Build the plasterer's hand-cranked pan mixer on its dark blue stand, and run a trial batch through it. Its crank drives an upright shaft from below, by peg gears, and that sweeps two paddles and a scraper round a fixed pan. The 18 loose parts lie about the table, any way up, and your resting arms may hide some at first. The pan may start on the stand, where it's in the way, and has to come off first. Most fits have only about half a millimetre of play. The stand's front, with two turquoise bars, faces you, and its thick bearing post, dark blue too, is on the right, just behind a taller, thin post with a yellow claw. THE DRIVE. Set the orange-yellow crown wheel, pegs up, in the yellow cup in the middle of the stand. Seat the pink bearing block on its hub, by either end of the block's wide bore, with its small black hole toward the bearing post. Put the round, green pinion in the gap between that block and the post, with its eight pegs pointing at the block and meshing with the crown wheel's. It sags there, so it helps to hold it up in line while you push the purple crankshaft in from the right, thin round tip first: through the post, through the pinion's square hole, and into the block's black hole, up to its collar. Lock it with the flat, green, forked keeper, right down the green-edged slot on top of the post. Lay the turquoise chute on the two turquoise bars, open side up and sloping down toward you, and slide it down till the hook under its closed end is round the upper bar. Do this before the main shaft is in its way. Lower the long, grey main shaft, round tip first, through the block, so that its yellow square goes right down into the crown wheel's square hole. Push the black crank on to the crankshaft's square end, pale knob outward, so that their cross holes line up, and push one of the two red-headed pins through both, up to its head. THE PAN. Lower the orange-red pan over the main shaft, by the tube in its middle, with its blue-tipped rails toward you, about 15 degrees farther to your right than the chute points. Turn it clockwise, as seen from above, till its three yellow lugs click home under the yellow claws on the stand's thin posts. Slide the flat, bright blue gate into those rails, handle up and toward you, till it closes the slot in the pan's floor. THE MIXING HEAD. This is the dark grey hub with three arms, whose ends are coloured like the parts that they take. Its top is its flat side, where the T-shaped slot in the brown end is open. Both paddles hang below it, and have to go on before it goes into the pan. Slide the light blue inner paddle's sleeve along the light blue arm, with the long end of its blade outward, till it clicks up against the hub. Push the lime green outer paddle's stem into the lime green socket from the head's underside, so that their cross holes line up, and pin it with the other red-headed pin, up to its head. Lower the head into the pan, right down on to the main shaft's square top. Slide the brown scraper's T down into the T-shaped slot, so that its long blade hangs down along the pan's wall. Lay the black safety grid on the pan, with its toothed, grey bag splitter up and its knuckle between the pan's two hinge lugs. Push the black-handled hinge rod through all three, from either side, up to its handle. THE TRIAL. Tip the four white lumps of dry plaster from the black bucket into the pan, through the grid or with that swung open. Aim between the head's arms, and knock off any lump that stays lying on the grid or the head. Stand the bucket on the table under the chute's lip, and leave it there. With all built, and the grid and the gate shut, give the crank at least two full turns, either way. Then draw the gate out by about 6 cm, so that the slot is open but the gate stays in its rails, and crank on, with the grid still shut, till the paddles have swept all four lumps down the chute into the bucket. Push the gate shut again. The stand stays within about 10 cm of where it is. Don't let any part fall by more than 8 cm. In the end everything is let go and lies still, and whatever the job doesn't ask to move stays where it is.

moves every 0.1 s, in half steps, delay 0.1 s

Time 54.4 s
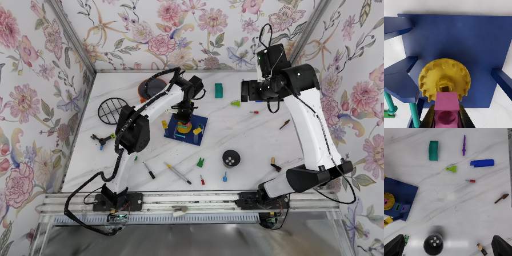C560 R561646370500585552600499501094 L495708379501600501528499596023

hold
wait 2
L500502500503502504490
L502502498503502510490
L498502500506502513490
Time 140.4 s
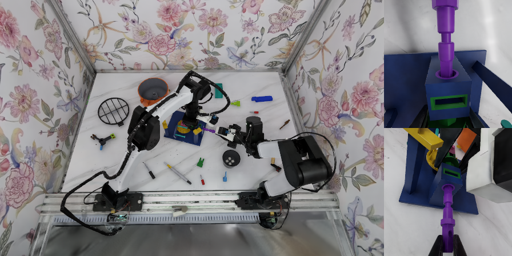C560 R533713369423544547529459586011 L505713377506599488468491406038

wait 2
R496500501
R490500501
R488500502
R482500502
R478500505
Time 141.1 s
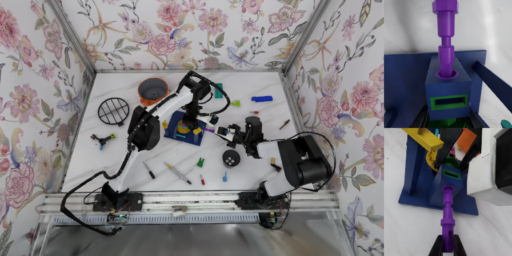C560 R532713369423544547529459586011 L505713377506599488468491406038

R500500500
R500500500
hold
hold
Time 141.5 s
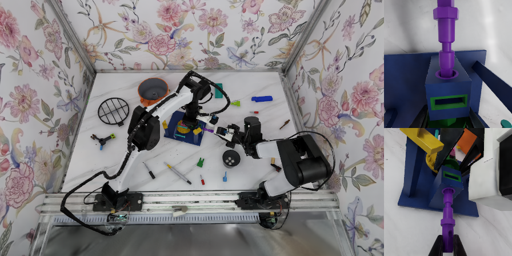C560 R532713369423544547529458586011 L505713377506599488468491406038

R502500500496498501490
R504500499490498501490
R496500499484496504490
R490502497478496505490
R488502498480496505490
R490502497488498504490
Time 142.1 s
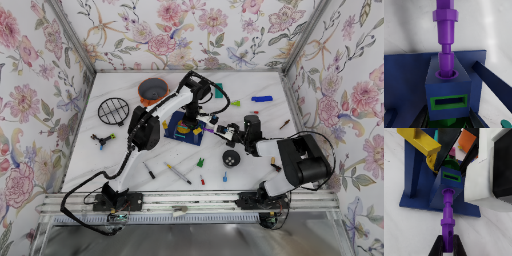C560 R531713369423545544529463588011 L505713377506599488468491406038

R492502499494498501490
R494502499506500497490
R494502499516500496490
R494502499523500493490
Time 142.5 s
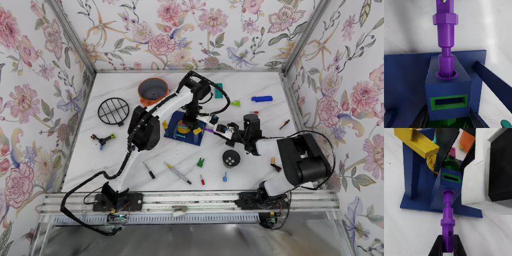C560 R531713369422546544529464589011 L505713377506599488468491406038

R496500501529500492490
R498500502521500493490
R501500504513500494490
R501500504500498498490
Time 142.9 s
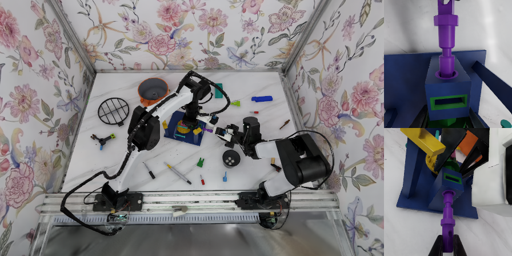C560 R531713369424543548529456585011 L505713377506599488468491406038

R500500502490498501490
R498500502490498501490
R498500500492498501490
hold
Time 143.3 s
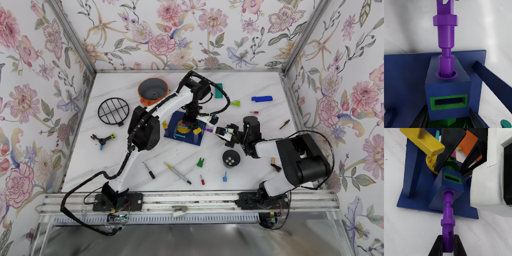C560 R531713369423544547528457586012 L505713377506599488468491406038

hold
hold
R492500501
R486500502
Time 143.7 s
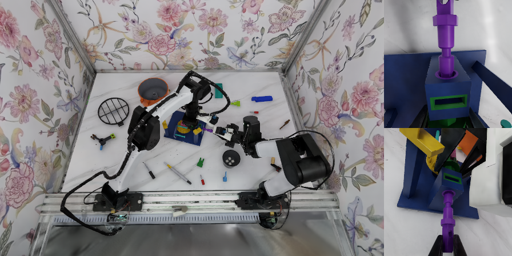C560 R531713369423544546528458586012 L505713377506599488468491406038

R486502502
R482500502
R500500500
hold
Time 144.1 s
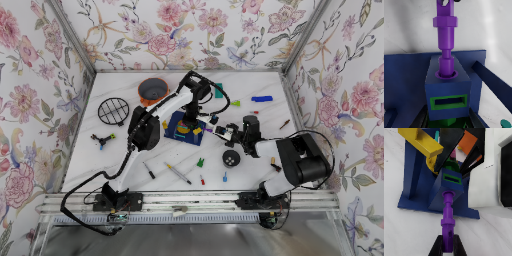C560 R530713369423544546529459587012 L505713377505599488468491406038

hold
hold
R502500498496498501490
R504500497492498503490
R500500498484498504490
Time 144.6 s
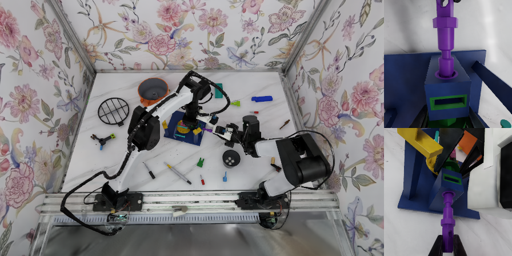C560 R530713369423545546529460587012 L505713377505599488468491406038

R496500497479498507490
R492500497473498510490
R490500497471500510490
R492502499477500509490
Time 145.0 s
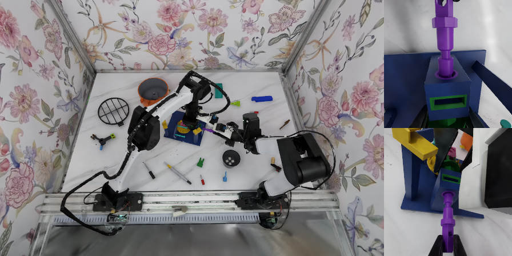C560 R530713369422547541529469591012 L505713377505599488468491406038

R494502501485500506490
R494502501491500505490
R494500501495500505490
R494500501494500503490
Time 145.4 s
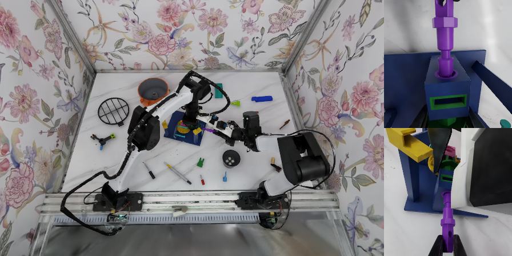C560 R530713369421548538529475592012 L505713377505599488468490406038

R494500501
R494500501
R494502501
R494502501
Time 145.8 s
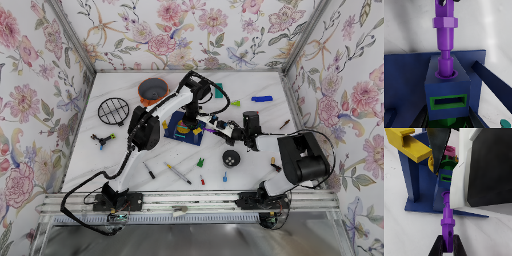C560 R530713369421548538529476593012 L505713377505599488468490406038

R488498502508502501490
R484496504518502498490
R478494505528502496490
R500500500500500500490
R500500500500500500490
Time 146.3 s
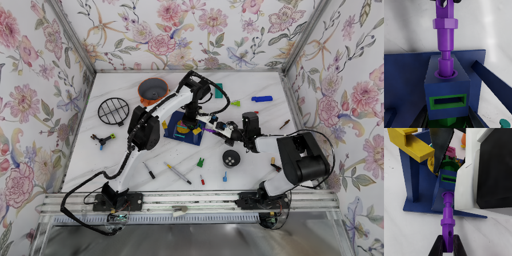C560 R530713369421547540529472591012 L505713377505599488468490406038

L506500501
R497500496 L506500501
L506502501
R502500498508500499490 L506500501
R503500496518500496490 L504500501
R505498495526500495490 L504502501
